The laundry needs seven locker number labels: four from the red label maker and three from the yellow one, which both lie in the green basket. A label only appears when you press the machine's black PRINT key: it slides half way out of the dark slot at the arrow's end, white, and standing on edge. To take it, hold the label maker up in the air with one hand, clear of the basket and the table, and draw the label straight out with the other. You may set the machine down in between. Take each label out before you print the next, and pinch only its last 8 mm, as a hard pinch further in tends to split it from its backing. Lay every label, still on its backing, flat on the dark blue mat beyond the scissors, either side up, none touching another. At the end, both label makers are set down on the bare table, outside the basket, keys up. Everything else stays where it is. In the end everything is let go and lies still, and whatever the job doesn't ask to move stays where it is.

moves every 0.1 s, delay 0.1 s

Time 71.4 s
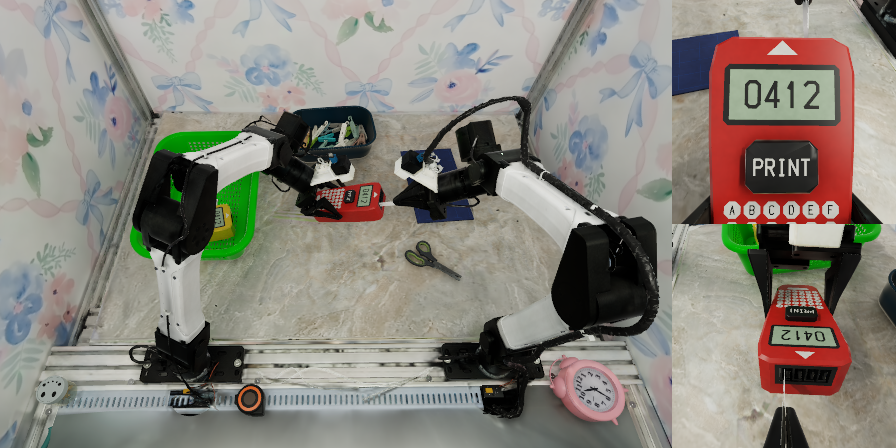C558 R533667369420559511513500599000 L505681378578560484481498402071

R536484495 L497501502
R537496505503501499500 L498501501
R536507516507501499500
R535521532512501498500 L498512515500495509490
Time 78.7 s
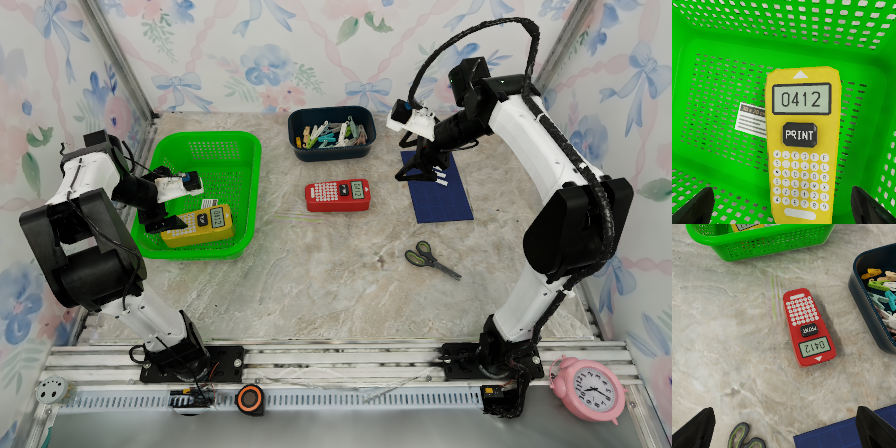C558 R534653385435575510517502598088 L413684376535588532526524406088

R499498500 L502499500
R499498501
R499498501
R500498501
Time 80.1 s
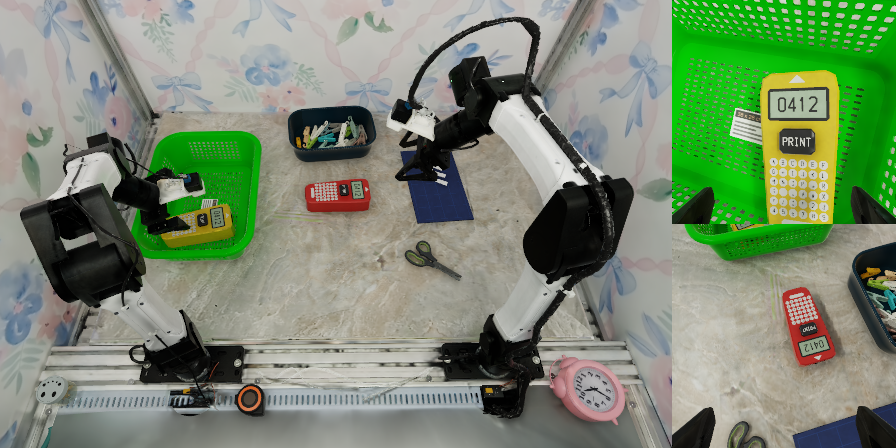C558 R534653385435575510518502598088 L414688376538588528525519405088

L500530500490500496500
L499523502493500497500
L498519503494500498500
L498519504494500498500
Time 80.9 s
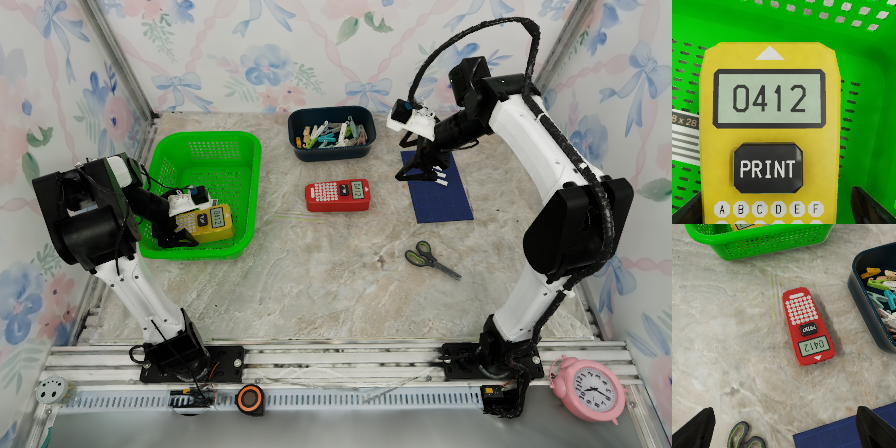C558 R534653385435575510518502598088 L415704374546588512526499403088

L498501505
L498500504
L498501504
L498501503
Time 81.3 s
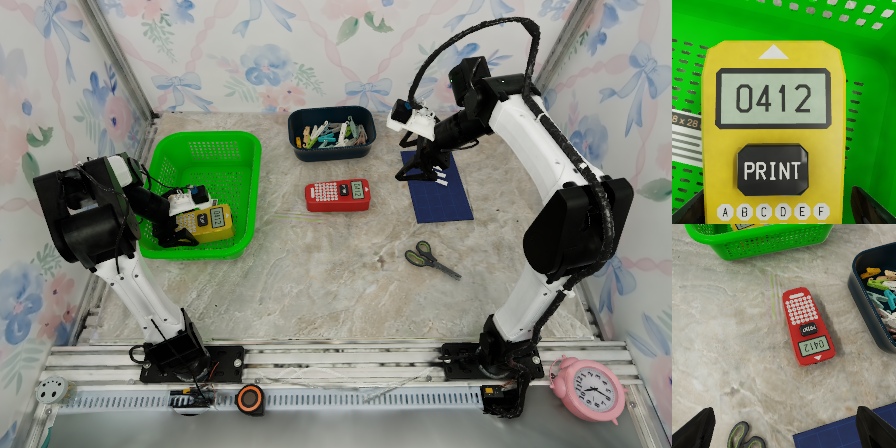C558 R534653385435575510518502598088 L415704375546588512526499403088

L499502501
hold
hold
hold
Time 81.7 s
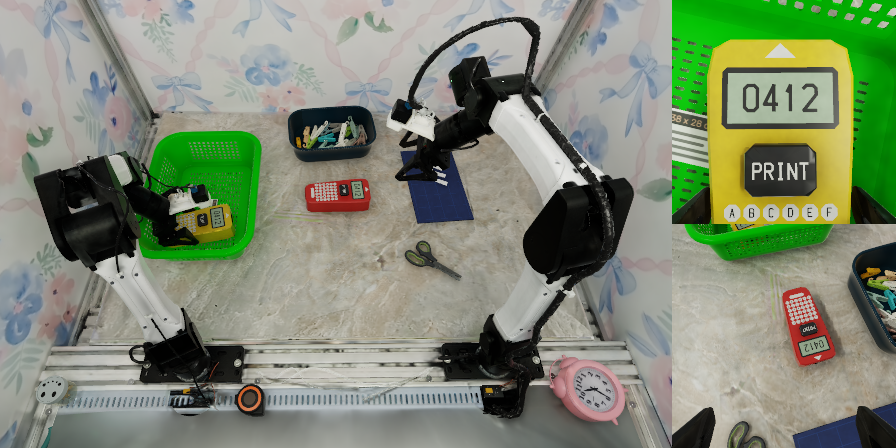C558 R534653385435575510518502598088 L414704376546588511526499403088

hold
L499500500500500500495
L499500500500500500495
L499500500500500500492
L499500499500500500492
L499500499500500500492
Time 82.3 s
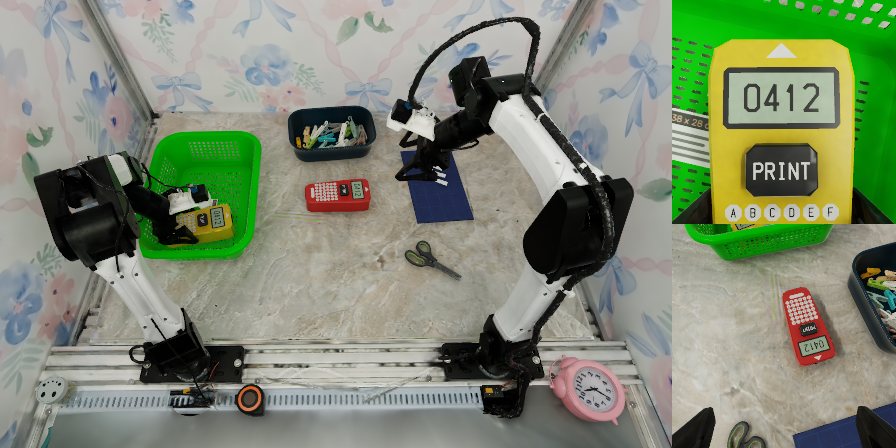C558 R534653385435575510518502598088 L414704376546588512526499403077

L499500499500500500492
L499500499499500500492
L499500499499499500492
L500500500500499500495
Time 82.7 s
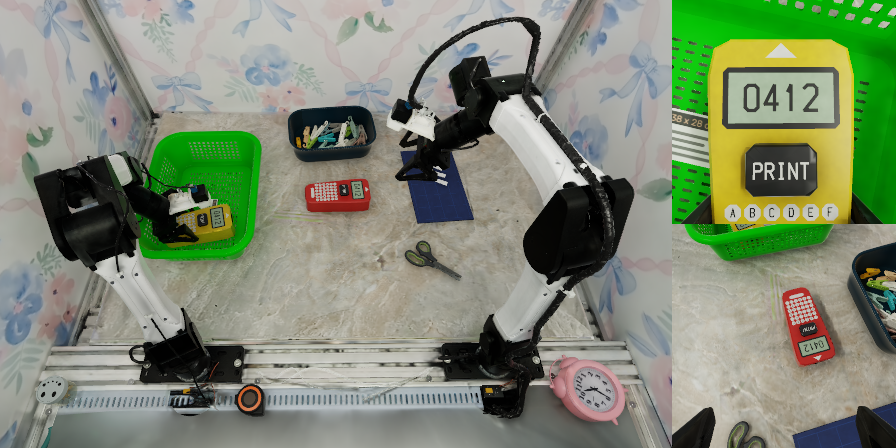C558 R534653385435575510518502598088 L414704376546588511526499403071

L500500499500500500495
L502485500500500500506
L504470501
L505447501
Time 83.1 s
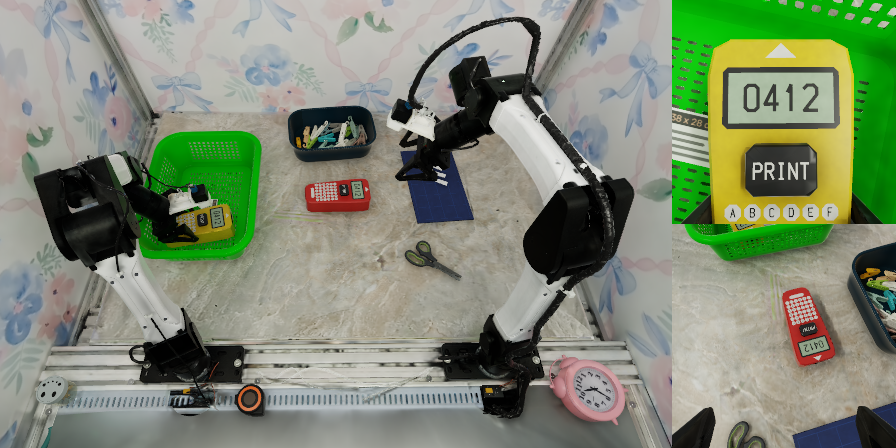C558 R534653385435575510518502598088 L414704376546588511526498403071

L507427501
L510414499
L513410495
L534431490499502497500
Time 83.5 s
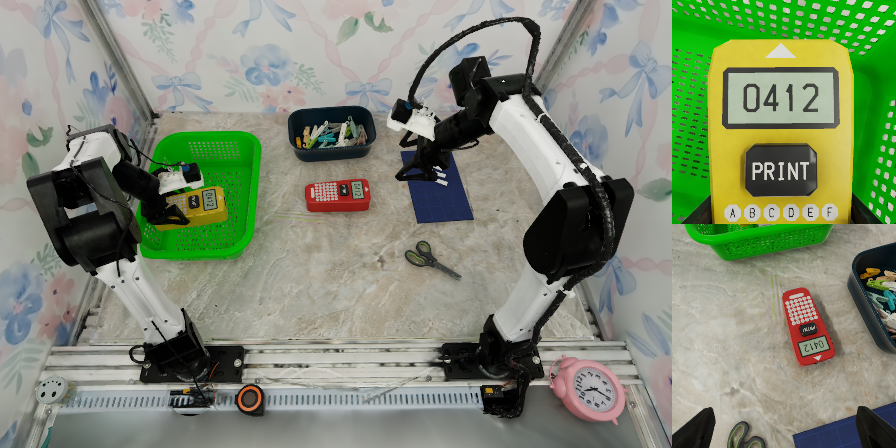C558 R534653385435575510518502598088 L413686379543589512526501403071

L554454487497505495500
L574475486496508494500
L581483490498509494500
L581487493500508494500
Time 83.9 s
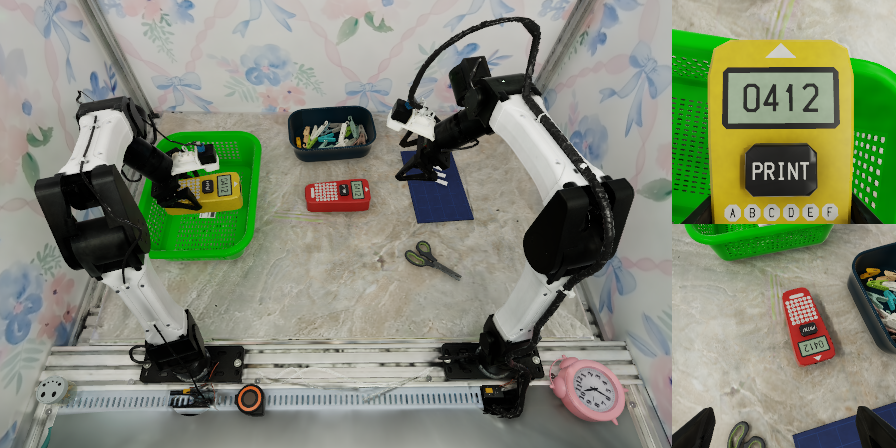C558 R534653385435575510518502598088 L428675379545589506517498401071

L580488497502507494500
L579487502504506494500
L579487504504506493500
L579487504504506492500
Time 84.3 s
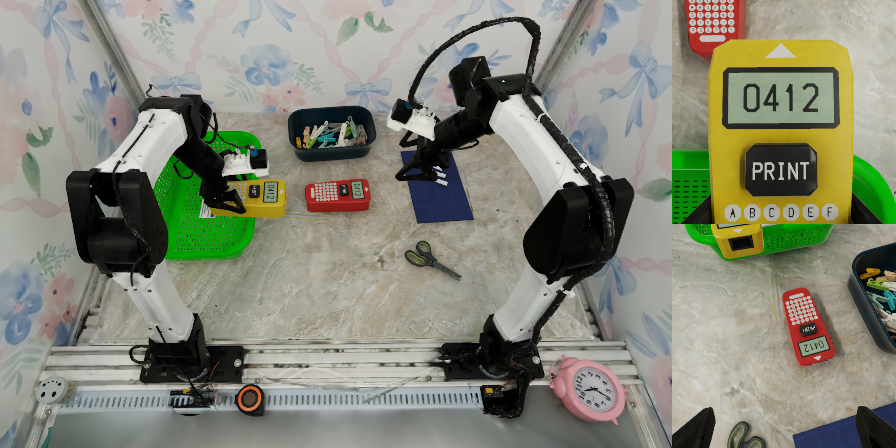C558 R534653385435575510518502598088 L453675377545589497503495400071

L580488507504506492500
L581489510504506491500
L583490511503506491500
L582490510502507491500
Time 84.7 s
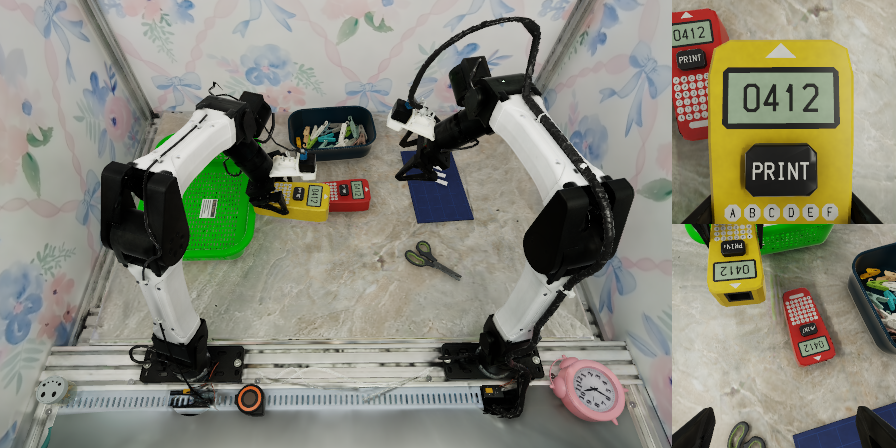C558 R534653385435575510518502598088 L480676377545589491490495401071

L581488509502507490500
L562494507501504481500
L543500504499502472500
L525506502496500464500
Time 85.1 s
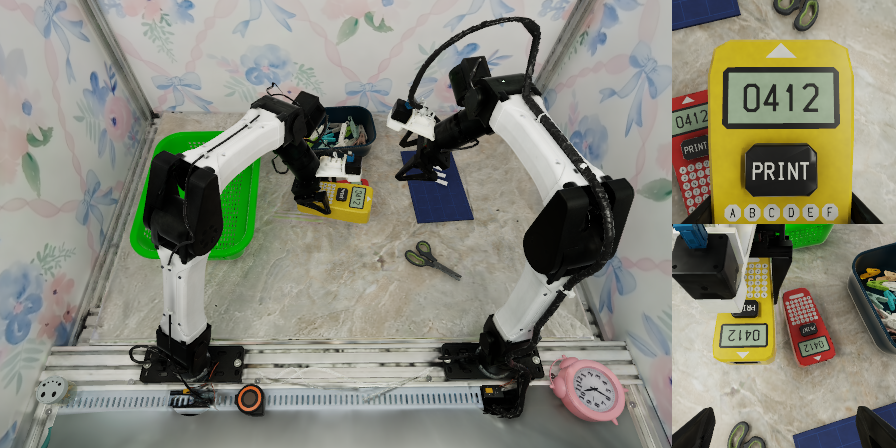C558 R534653385435575510518502598088 L500679377551585486482495402071

L517507506496499458500
L517492509501499464500
L520476510506501472500
L522466510508503478500
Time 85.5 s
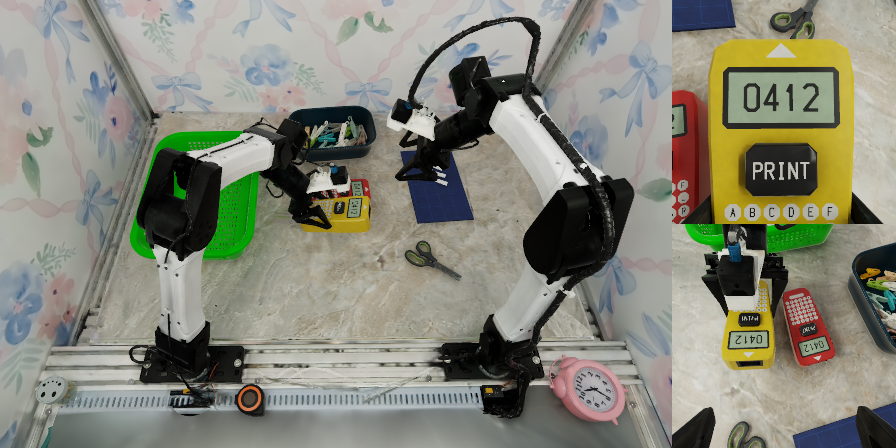C558 R534653385435575510518502598088 L499689377567572483486489402071

L519467505507504483500
L515471501505503486500
L513473501504503488500
L511475500504502489500
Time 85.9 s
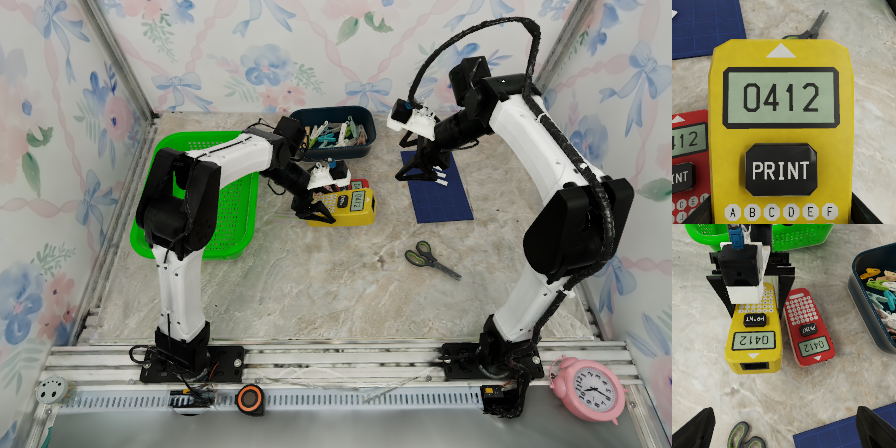C558 R534653385435575510518502598088 L502687379574566485485494401071

L508478499503502491500
L506482498502502494500
L503491497501501497500
L501499498
